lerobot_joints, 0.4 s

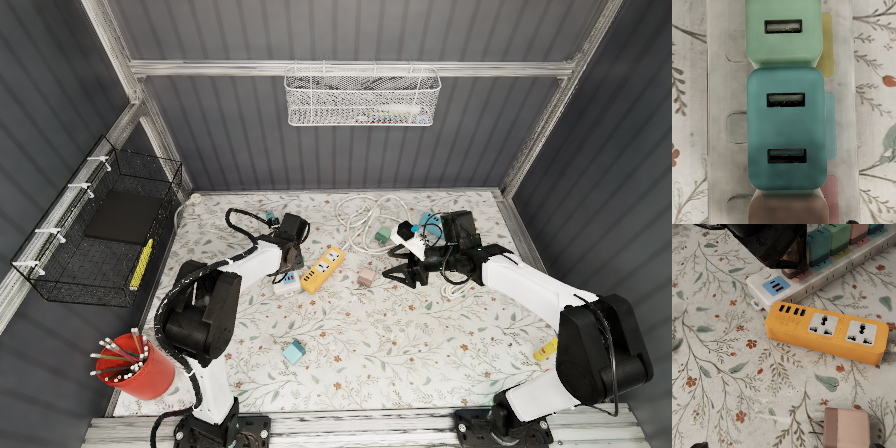R joints 15 88 56 -15 -49 -33, 327 -81 182, 22 85 -48, 95 -30 -11, 66. L joints -21 107 69 -28 -18 -33, 414 203 66, 48 15 -87, 27 -96 -2, 46. Camera -114 66 874, 64 -2 -77, -3 -100 0
{"right_j1.pos": 15.3, "right_j2.pos": 88.0, "right_j3.pos": 56.4, "right_j4.pos": -15.3, "right_j5.pos": -48.9, "right_j6.pos": -32.5, "right_grip.pos": 69, "left_j1.pos": -20.7, "left_j2.pos": 106.6, "left_j3.pos": 69.0, "left_j4.pos": -27.6, "left_j5.pos": -18.0, "left_j6.pos": -32.8, "left_grip.pos": 48}

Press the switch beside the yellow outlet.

{"right_j1.pos": 15.3, "right_j2.pos": 88.0, "right_j3.pos": 56.4, "right_j4.pos": -15.2, "right_j5.pos": -48.9, "right_j6.pos": -32.5, "right_grip.pos": 69, "left_j1.pos": -22.4, "left_j2.pos": 101.4, "left_j3.pos": 69.1, "left_j4.pos": -32.6, "left_j5.pos": -19.5, "left_j6.pos": -34.5, "left_grip.pos": 49}
